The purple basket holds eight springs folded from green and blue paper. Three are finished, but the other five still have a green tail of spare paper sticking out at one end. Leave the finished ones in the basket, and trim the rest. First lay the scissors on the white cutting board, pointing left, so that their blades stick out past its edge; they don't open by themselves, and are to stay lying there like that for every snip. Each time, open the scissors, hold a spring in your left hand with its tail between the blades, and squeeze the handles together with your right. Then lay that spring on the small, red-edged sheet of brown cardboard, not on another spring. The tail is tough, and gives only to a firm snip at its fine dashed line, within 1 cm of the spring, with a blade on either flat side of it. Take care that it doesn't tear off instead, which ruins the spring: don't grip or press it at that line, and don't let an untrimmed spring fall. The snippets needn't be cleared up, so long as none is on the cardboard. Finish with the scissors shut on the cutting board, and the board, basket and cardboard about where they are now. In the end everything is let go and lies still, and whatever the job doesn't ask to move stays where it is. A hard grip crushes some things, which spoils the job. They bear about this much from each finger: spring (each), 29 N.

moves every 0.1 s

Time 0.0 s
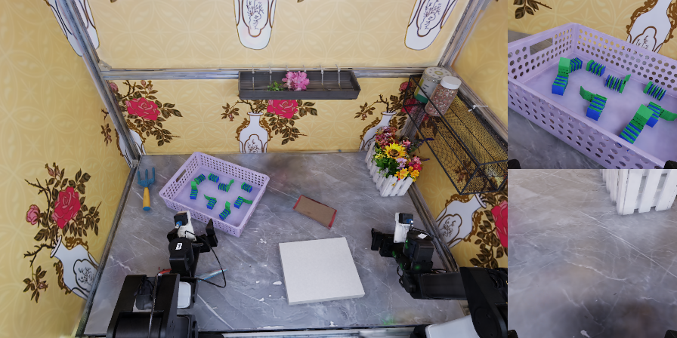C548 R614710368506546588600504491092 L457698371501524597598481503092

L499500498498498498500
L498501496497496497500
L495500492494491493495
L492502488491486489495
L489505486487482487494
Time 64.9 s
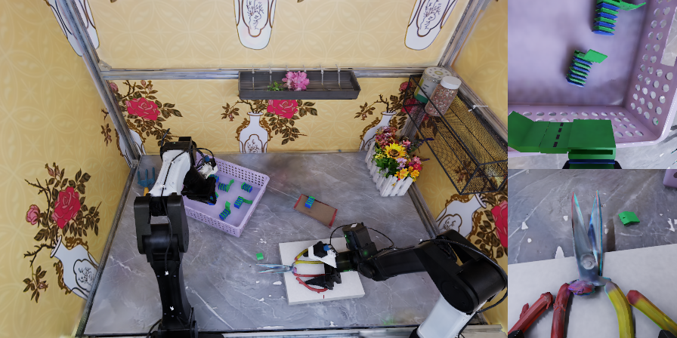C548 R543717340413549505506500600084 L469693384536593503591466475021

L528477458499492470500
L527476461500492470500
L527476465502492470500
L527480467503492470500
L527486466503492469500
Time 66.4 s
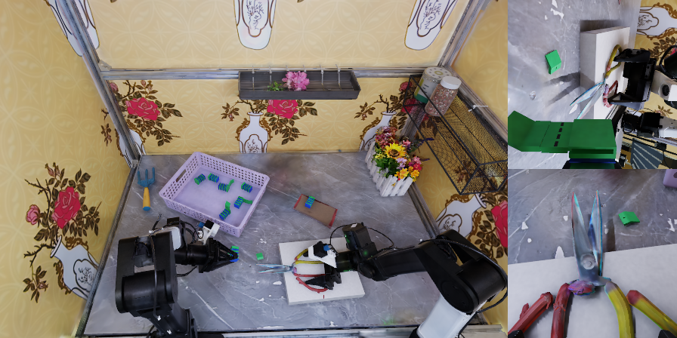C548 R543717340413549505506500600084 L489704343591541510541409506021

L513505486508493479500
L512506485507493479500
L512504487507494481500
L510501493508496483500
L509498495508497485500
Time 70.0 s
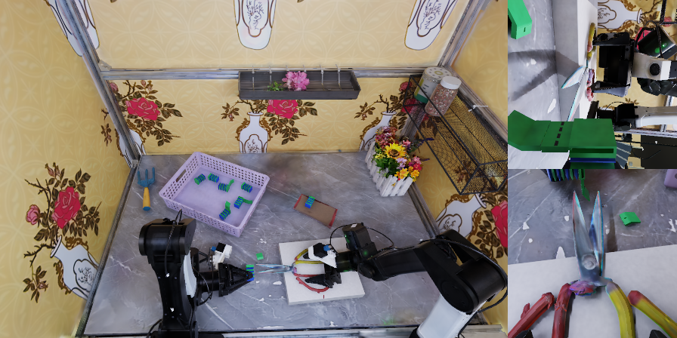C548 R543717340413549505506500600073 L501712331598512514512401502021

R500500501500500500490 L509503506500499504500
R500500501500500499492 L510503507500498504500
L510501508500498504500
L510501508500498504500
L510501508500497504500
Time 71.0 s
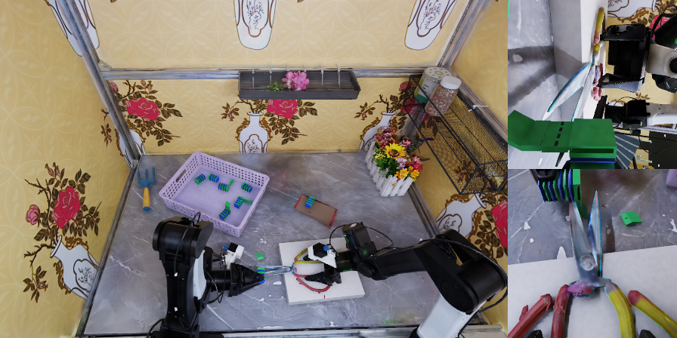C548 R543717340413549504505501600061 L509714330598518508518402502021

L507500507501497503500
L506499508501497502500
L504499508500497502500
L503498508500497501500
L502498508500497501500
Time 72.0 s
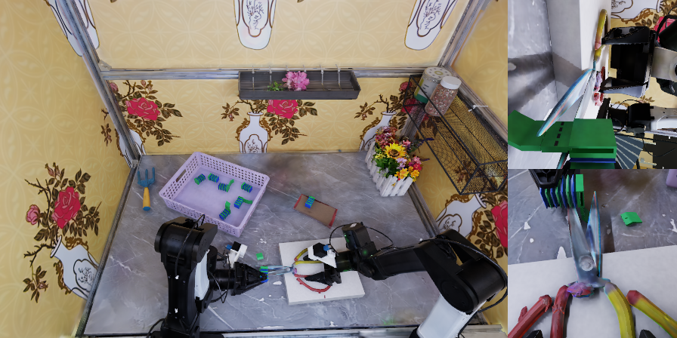C548 R543717340413549504505501600061 L511714331597520509520402501021

L500499503
hold
hold
hold
hold
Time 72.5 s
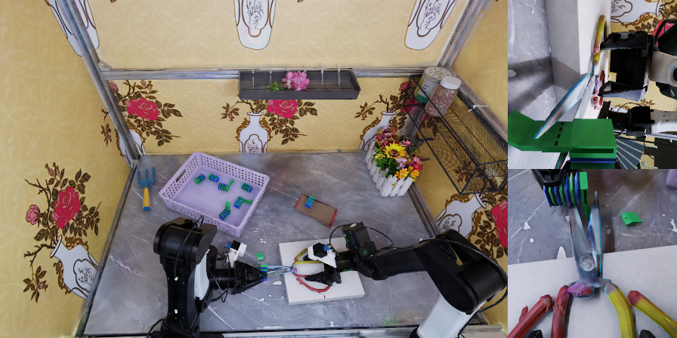C548 R543717340413549504505501600061 L511713332597521511521402501021

R500499500500500500468
R500499500500500500468
R500500499500500501483
R499500499500500501484 L501498498
R499500498500499501485 L501498497
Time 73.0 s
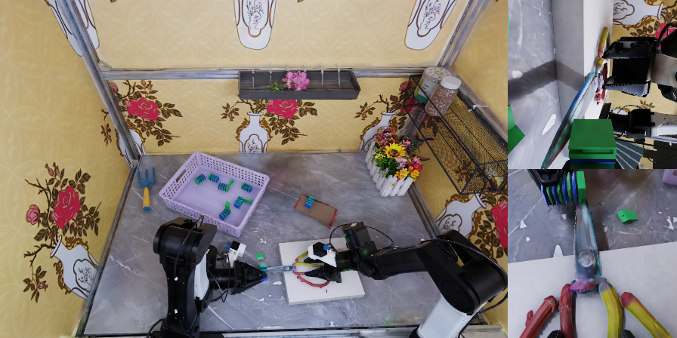C548 R543717340414550505506501600038 L511714332597522512521402503022

R499500498500499501492 L501499497
R499500498500499501492 L500499498
R499500498500499501492 L500499498
R499500498500499501514
R499500498500499501514
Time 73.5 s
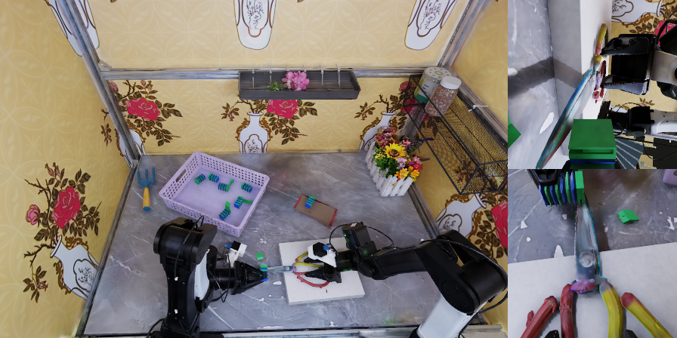C548 R543717340413550505506501600040 L511714332597521511521402502022

R500501498500500501510
hold
hold
hold
R501500501500500500484
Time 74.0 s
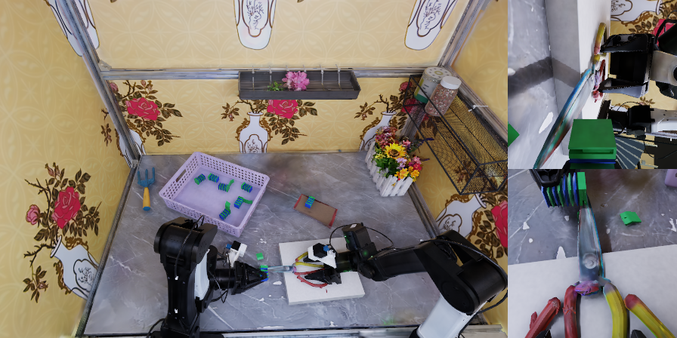C548 R543717340413549505506500600050 L511713331597521510521402501022

R501500500499500500484
R501501500499500500491
hold
hold
hold
R499500500500499500507
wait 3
L500494500
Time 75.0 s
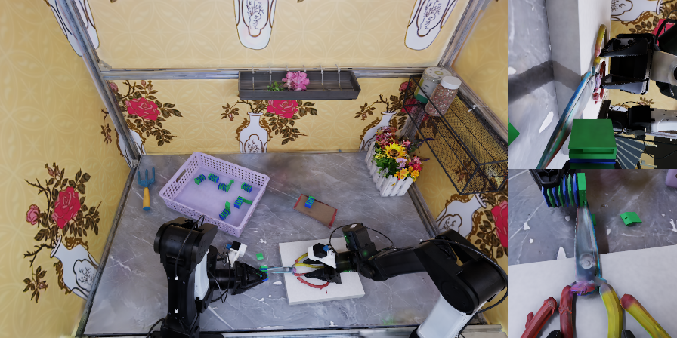C548 R543717340413549505506501600038 L511714331597521510521402501022

L500488500
L502474504500500502500
L503465507500501504500
L502477505497500504500
L505491511493501511500
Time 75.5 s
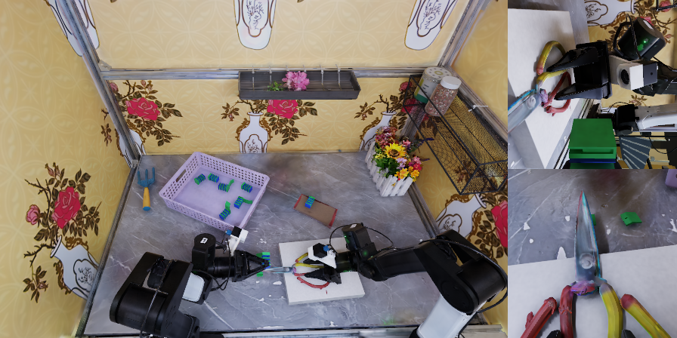C548 R543717340413549505506501600038 L513699335598518511519403488022

L509503516490501518500
L508500518493501517500
R500500500500501500500 L509502523500501519500
R501499500 L509517525500501522500
L508518520499501519500
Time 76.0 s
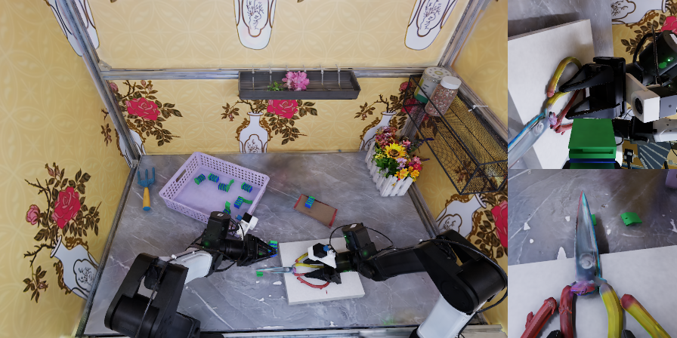C548 R542717340413549505506501600038 L518698344593536507537408489021

R503499498500504500500 L508517525503502520500
R504499496500506500500 L509515528505503522500
R505499497500506499500 L508512524505502518500
R505498498500505499500 L508511527506502520500
R504498499500505499500 L507514528506503522500
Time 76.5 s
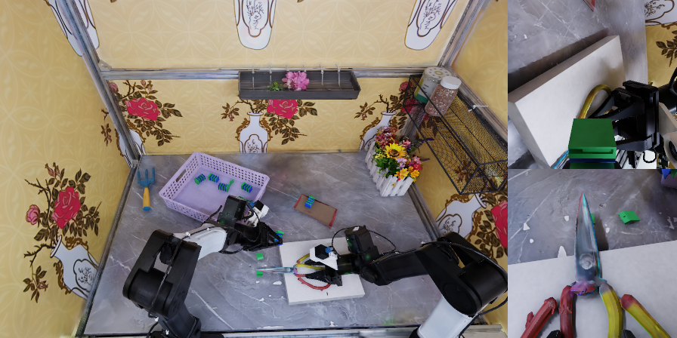C548 R543717339413548508509501600038 L523702355584554506554418481021

R503498499500504499500 L507511525505502519500
R502498500500504499500 L507510528506503520500
R502498500500503499500 L506512528506503522500
R502498500500503499500 L505510524505502518500
R502498500 L505510526506503520500
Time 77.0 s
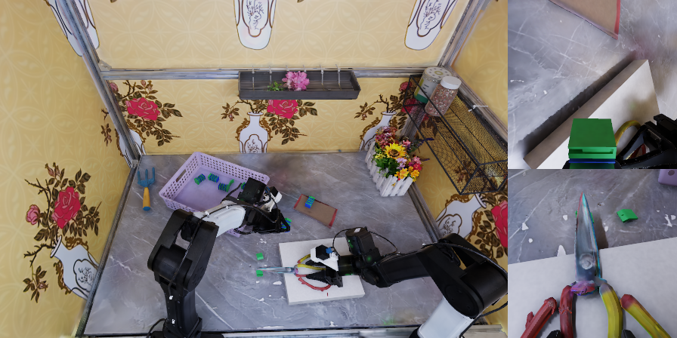C548 R544717338413548509511501599038 L529704367573568508567432471021

R501498501 L505512527506503523500
R500498501 L505509525505502519500
R500498501501500499514 L505509526506503520500
R500498501 L503511526505503523500
R500498502501500500495 L502508524505502519500
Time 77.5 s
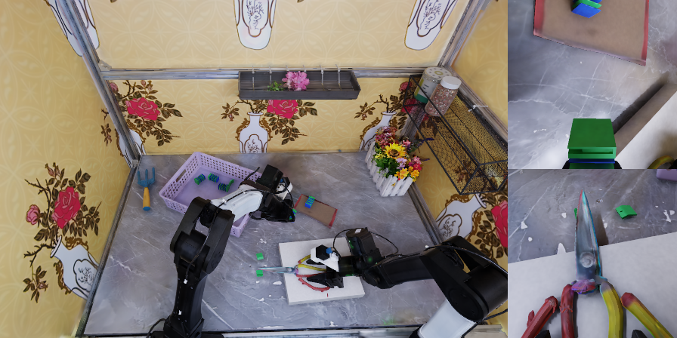C548 R544717338414550510513502599051 L534708378558581511578449462021

R498498502501498501500 L503509524505502521500
R497497502501496501504 L501511525505502524500
R497497501501495501510 L501508524505502520500
R496496501501493501507 L501510524505503522500
R495496500501492501500 L498511522504503524500
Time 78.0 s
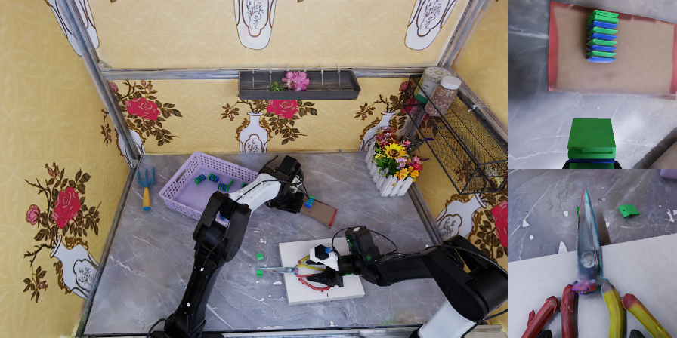C548 R544717338415551508510502599049 L541711391540590517584471454021

R495496500501492502500 L498507522504502520500
R495496500501493503500 L497510517504502520500
R496496500501495503500 L493510512502501520500
R496496500501496504500 L495508515503501519500
R497496500500496504500 L492508508501501516500
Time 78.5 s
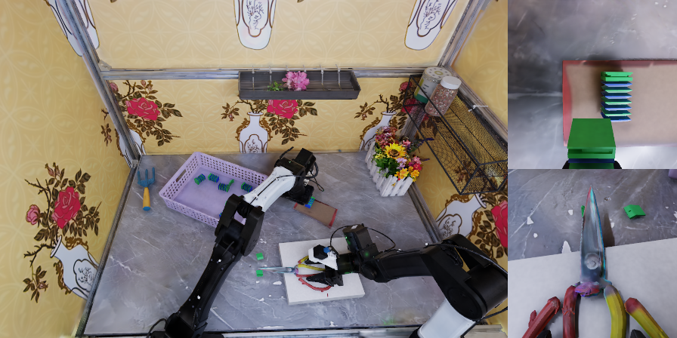C548 R544717338415552505507501600050 L546713402526594523585489449021

R497496501500496504500 L488511500499500514500
R497496501501497503500 L487512497497500512500
R497496501 L489511498498499511500
R498496501 L491511499498499509500
R498497502 L491510496498499509500
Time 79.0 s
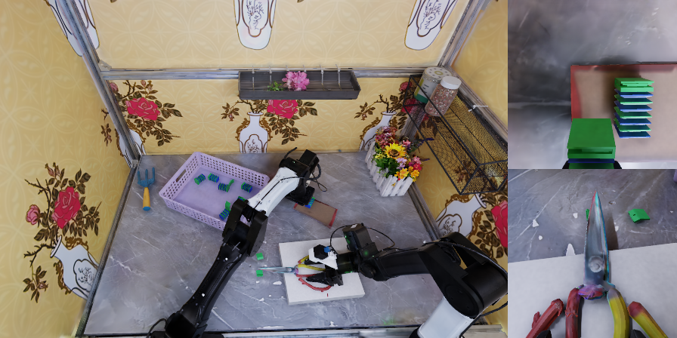C548 R543717338414550502504502600050 L545717403519595523585495448021

R498497502 L491509495498499507500
R498497502 L491508495498499507500
R499497502 L492507496498499506500
R499498502 L492507496498499506500
R499498502 L492505496498499505500
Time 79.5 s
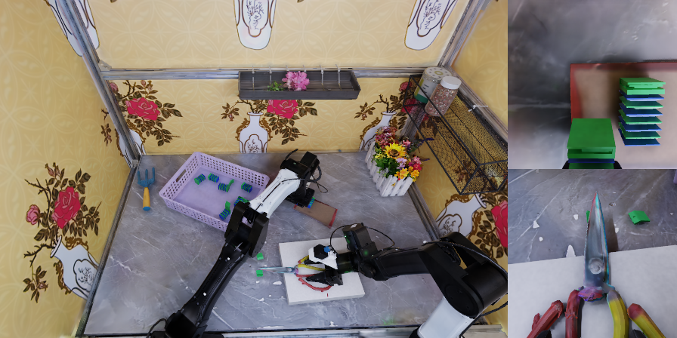C548 R543717338413550502504502600050 L545720403517596521585497448021

R499498502 L492502496499499505500
L493500497500499504500
L493500497500499504500
L493499497500499504500
L496493499501499503500
